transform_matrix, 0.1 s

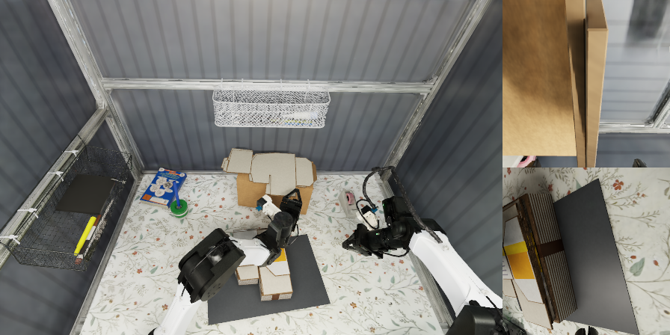R 299 -219 165, 24 56 -79, -14 -79 -60, 0. L 468 -70 176, 94 -35 -1, 1 0 100, 55. Camera -84 62 902, 69 3 -72, 4 -100 0
right matrix: 0.961 -0.137 0.240 0.299 -0.252 -0.791 0.558 -0.219 0.113 -0.597 -0.795 0.165; gripper: 0.000
left matrix: 0.349 0.008 0.937 0.468 0.937 -0.001 -0.349 -0.070 -0.002 1.000 -0.008 0.176; gripper: 0.055

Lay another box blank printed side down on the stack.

left matrix: 0.351 0.008 0.936 0.468 0.936 -0.003 -0.351 -0.070 0.000 1.000 -0.009 0.176; gripper: 0.052
